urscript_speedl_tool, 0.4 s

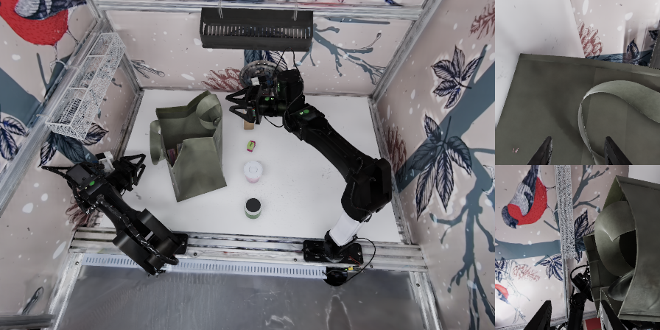R -47 588 544, -96 16 24, 15 99 -6, 45. L -361 761 439, 42 36 84, 29 -92 25, 47. Camera 944, 0 87 49, 100 0 0

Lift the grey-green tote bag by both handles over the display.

halt
